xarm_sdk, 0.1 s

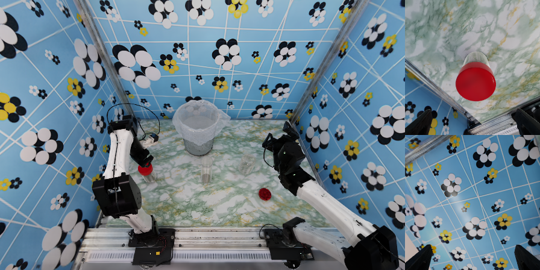R 364 -256 328, 98 -21 0, 9 43 -90, 92. L 296 370 195, 6 2 -100, -63 -77 -5, 92. Camera -118 77 881, 64 0 -77, 0 -100 0
right.set_servo_cartesian([364.2, -256.5, 328.5, -90.1, 26.2, -102.0])
right.set_gripper_position(847)
left.set_servo_cartesian([296.0, 369.9, 194.7, -177.0, -1.9, -39.3])
left.set_gripper_position(846)

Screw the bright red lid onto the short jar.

finish()
